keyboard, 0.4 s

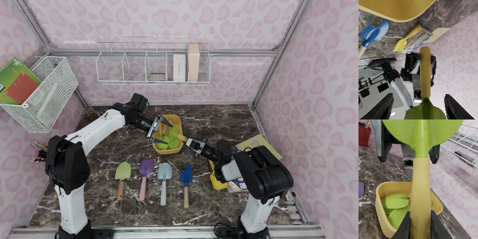R 29 651 414, -83 4 56, 47 -50 73, 24. L -49 599 407, 87 47 -16, 39 -45 80, 69. Camera 803, 0 77 64, 100 0 0

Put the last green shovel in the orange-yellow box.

R> x24
